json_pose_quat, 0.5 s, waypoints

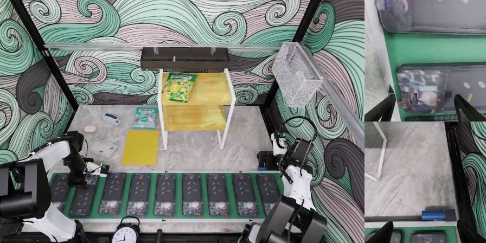R 314 -433 142, 69 1 -72, 0 -100 -1, 90. L 252 348 51, -6 0 -100, -100 -3 6, 77. Camera -130 -60 887, 65 -1 -76, 0 -100 1
{"right": {"position": [0.314, -0.433, 0.142], "rotation": [0.006, -0.929, 0.003, -0.371], "gripper": 0.090}, "left": {"position": [0.252, 0.348, 0.051], "rotation": [0.022, 0.716, -0.698, -0.022], "gripper": 0.077}}

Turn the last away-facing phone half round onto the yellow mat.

{"right": {"position": [0.315, -0.432, 0.142], "rotation": [0.007, -0.928, 0.002, -0.372], "gripper": 0.089}, "left": {"position": [0.253, 0.349, 0.039], "rotation": [0.016, 0.720, -0.694, -0.020], "gripper": 0.079}}
